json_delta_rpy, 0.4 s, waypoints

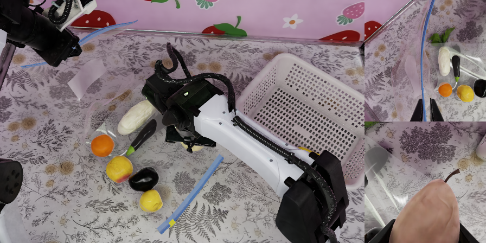R 335 -22 126, 28 -11 -95, -10 -99 9, 65. L 420 229 311, 40 -29 -87, -66 -75 -5, 8. Camera -17 4 839, 48 0 -88, 5 -100 2

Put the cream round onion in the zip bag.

{"right": {"position": {"x": 3.9, "y": 55.9, "z": -31.3}, "rotation": {"roll": 2.0, "pitch": -2.7, "yaw": 1.6}, "grip": 0.25}, "left": {"position": {"x": -0.3, "y": -0.2, "z": 0.1}, "grip": 0.00}}
